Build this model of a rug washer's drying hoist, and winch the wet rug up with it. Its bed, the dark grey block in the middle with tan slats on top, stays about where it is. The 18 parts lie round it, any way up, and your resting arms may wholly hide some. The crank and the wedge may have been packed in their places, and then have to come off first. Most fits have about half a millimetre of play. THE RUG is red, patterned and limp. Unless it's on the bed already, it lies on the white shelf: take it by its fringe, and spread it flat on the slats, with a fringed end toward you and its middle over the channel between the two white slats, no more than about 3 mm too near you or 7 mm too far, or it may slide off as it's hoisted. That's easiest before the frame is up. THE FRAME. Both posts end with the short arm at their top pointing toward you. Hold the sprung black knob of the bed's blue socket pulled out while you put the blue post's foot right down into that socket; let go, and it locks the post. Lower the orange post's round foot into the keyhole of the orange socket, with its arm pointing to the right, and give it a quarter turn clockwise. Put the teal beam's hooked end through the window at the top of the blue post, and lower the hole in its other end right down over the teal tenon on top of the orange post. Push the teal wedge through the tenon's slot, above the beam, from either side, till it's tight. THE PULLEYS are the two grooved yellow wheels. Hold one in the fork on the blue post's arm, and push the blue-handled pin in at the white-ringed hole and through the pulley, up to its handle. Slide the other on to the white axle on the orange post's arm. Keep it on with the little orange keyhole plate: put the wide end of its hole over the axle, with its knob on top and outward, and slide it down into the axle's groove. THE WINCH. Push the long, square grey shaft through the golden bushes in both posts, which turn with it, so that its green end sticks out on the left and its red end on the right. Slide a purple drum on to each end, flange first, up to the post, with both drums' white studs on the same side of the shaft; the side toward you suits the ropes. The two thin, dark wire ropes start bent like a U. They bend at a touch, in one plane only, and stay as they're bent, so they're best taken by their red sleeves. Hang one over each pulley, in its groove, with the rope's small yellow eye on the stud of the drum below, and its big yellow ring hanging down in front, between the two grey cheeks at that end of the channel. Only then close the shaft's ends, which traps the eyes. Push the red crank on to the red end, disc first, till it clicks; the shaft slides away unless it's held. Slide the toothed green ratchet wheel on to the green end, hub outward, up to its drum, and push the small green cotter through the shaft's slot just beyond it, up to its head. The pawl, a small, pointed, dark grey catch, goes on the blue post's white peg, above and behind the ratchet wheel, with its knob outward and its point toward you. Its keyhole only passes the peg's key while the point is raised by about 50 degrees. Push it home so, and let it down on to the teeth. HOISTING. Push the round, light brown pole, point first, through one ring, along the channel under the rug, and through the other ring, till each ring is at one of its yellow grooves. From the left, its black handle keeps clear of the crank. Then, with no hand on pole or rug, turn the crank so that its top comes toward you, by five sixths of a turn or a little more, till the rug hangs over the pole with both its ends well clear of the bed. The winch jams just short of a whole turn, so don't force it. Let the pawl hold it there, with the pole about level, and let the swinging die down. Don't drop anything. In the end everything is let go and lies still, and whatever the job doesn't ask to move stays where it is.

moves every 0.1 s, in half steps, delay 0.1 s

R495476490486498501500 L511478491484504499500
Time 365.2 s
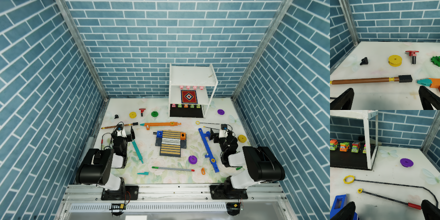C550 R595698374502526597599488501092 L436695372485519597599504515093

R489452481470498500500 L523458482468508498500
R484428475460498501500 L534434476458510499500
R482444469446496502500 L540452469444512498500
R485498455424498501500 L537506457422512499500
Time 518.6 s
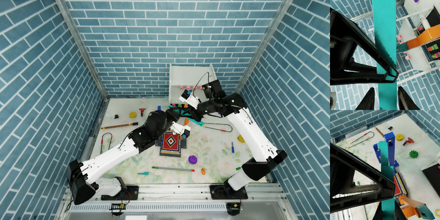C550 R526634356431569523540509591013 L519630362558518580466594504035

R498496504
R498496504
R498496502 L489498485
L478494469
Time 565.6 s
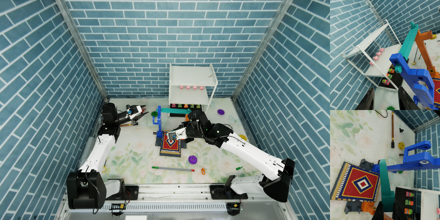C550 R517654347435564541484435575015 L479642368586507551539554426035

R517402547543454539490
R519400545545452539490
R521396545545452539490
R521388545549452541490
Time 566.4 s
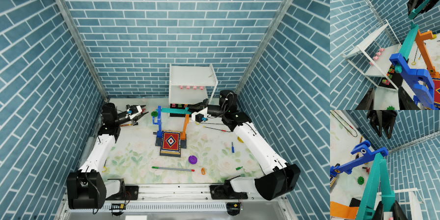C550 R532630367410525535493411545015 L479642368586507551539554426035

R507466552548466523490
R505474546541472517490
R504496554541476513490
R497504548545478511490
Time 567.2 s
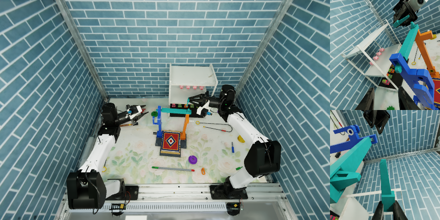C550 R535631382403505522499402519015 L479642368586507551539554426035

R499518516528486504490
R501524516524488502490
R501528516520490503490
R499532516516490501490
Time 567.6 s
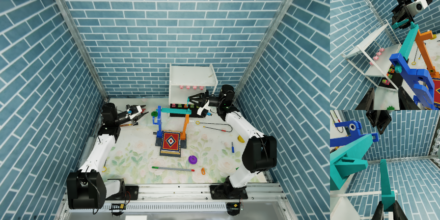C550 R535631384402501517500400508015 L479642368586507551539554426035

R499538516512490501490
R499538516510492501490
R501536514510492501490
R501532512508494501490
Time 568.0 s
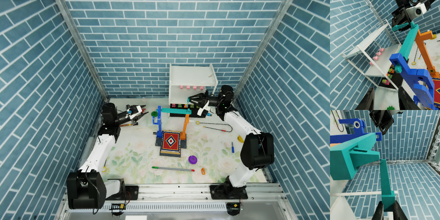C550 R535634385401500514501400502015 L479642368586507551539554426035

R499528510506496500490
R499528508
R499526508
R499526508
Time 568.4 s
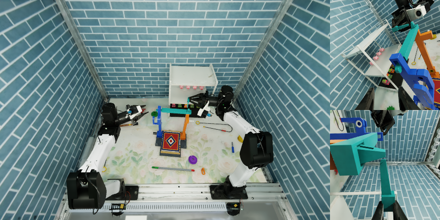C550 R535634386401499513501400499015 L479642368586507551539554426035

R499526508
R499524508
R498518506
R500506504
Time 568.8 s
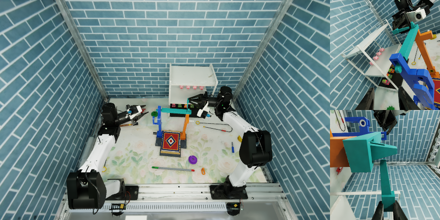C550 R535637386401499512501400500015 L479642368586507551539554426035

hold
hold
hold
hold
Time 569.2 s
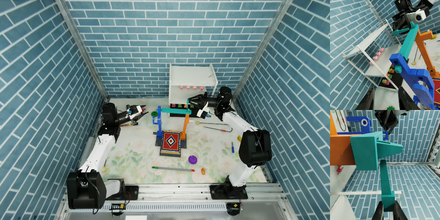C550 R535637387401499512501400499015 L479642368586507551539554426035

R502498498
R502496496
R504496494
R503494492
R503496492
R503494492
R501492492
R501490492
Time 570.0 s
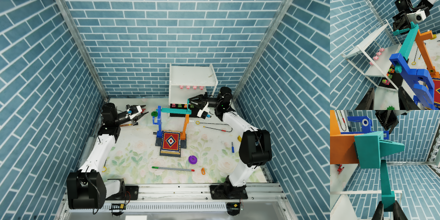C550 R536638387401500512500400500015 L479642368586507551539554426035

R499490492
R501490492
R501490492
R500490494
R500492496
hold
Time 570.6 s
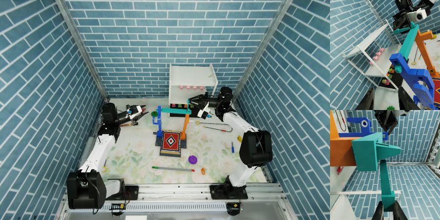C550 R536637386401499512501400499015 L479642368586507551539554426035

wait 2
R500502498
R500500496
R499500492
R499502490
R499502490
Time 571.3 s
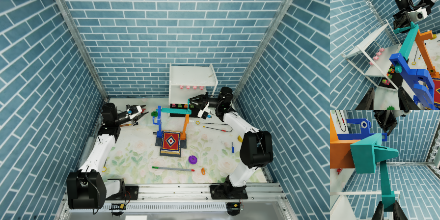C550 R536637385401499512501400499015 L479642368586507551539554426035

R497502492
R497502490
R497502486
R495500486
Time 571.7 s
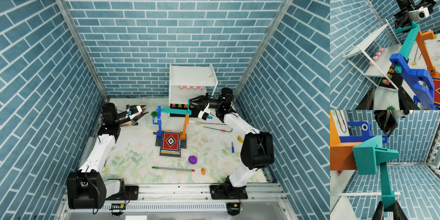C550 R536637384401499512500400500015 L479642368586507551539554426035

R495498484
R495498484
R495502486
R495500486
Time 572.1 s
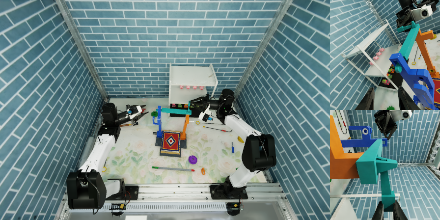C550 R536637381401500512500400500015 L479642368586507551539554426035

R493500484
R493500484
R493500480
R490500477
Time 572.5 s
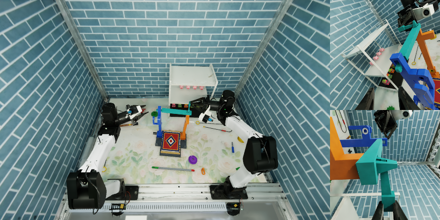C550 R537637380401500515500400500015 L479642368586507551539554426035

R490502475500492502490
R488502475500490502490
R500500500500500500490
hold
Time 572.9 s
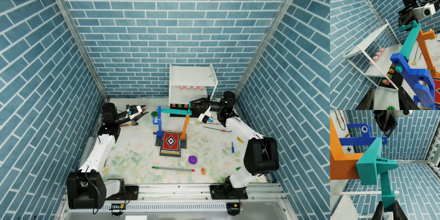C550 R537637380402499518501400499015 L479642368586507551539554426035

hold
R496500496
R492500497500494500490
R488502497500488500490
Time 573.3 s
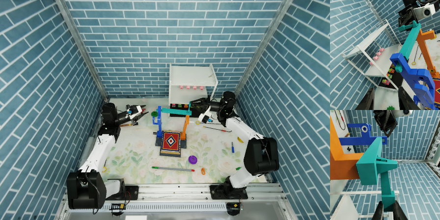C550 R537637380402499518501400499015 L479642368586507551539554426035

R488502495500486502490
R485502491500484502490
R485502485500486502490
R485502481500486502490
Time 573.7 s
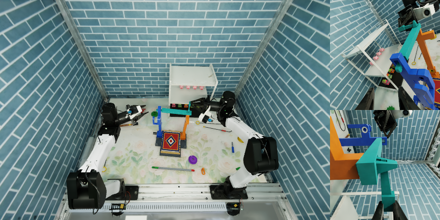C550 R537637380401499517501400499015 L479642368586507551539554426035

R484502475500486500490
R484502471500486500490
R484502465500484500490
R483502461500484500490
R483502455500484500490
R483502451500482500490
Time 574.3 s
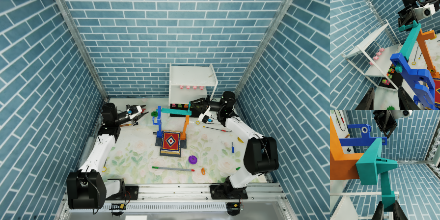C550 R537637380401499517501400499015 L479642368586507551539554426035

R500500500500500500490
R500500500500500500490
hold
R498500496
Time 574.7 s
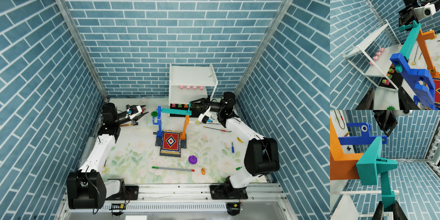C550 R537637380402499519501400499015 L479642368586507551539554426035

R498500496
R496500498500494500490
R494500500500488500490
R492500501500484500490
R490500503500482500490
R490500503502482500490
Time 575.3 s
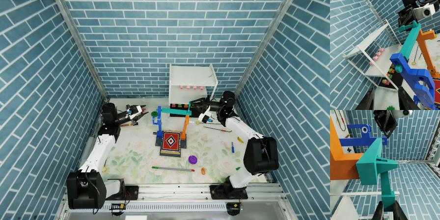C550 R537637380401499516501400500015 L479642368586507551539554426035

R490500505502480500490
R492500505502484500490
R494500502502490500490
R496500502
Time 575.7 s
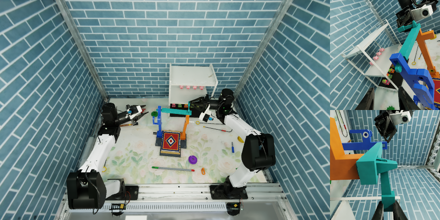C550 R536637380400499508501400500015 L479642368586507551539554426035

R496500504
R496498506
R497498508
R496498506
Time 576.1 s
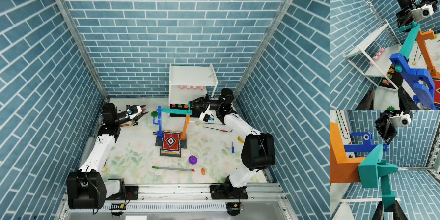C550 R536637380400499506501400500015 L479642368586507551539554426035

R496498506
R498498504
R500498506
R500500506
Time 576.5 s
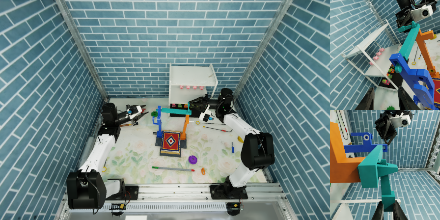C550 R535637380400499505501400499015 L479642368586507551539554426035

R500498504
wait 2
R500502498
R499504492
R499504486
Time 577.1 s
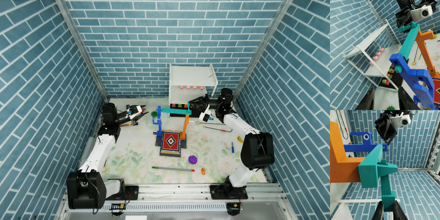C550 R535637380400499506501400499015 L479642368586507551539554426035

R499504480
R498506474498498500490
R498504470
R498502468
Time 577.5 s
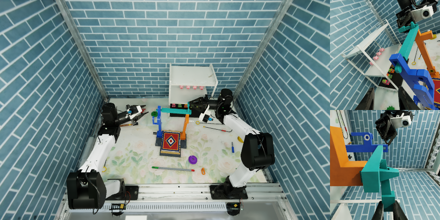C550 R535637379400499505501400498015 L479642368586507551539554426035

R498504468
R498504468496496500490
R498502468496494500490
R498502466496492500490
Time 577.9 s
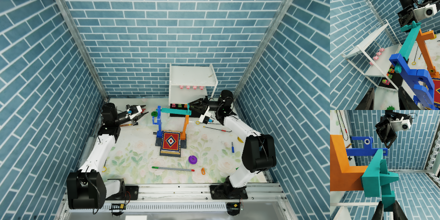C550 R534637377400499505501400497015 L479642368586507551539554426035

R498500464496490500490
R497500462498488500490
R495500458498486500490
R495500458498488500490
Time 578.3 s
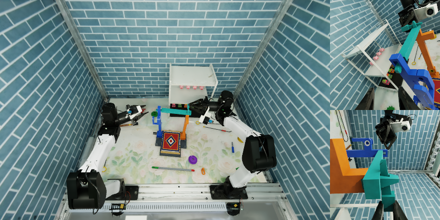C550 R534637376400498504501400498015 L479642368586507551539554426035

R495500460498488498490
R495500462496488498490
R495500462496488498490
R500500500500500500490
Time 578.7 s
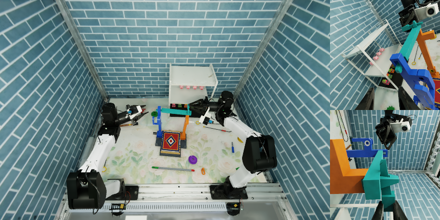C550 R534637376400499504501400498015 L479642368586507551539554426035

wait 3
L485522515490490501500
L470544530478482503500
L470546530478482503500
L464562536470478506500
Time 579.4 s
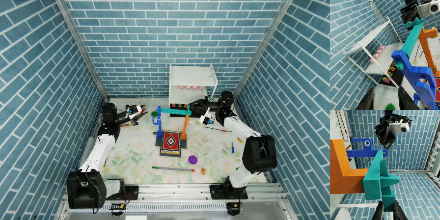C550 R534637376400499505501400498015 L477644370584510554542552425035

L461564541468476506500
L466552532474480506500
L462552537474478506500
L459554539472476508500
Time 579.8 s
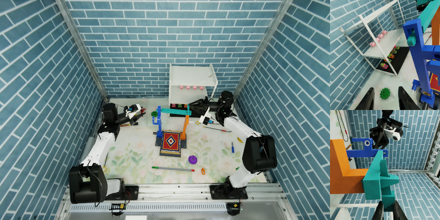C550 R534637376400499505501400498015 L472654375577520560549542423035

L464542534478480505500
L460550537474476506535
L459556539472474506535
L466542532476480506519
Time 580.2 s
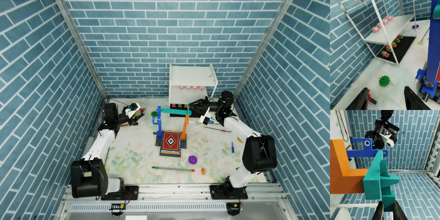C550 R534637376400499505501400498015 L467662379569531565556534424061

L460548537474478506500
L457552539470474506500
L464544532476478504500
L460552535472476504500
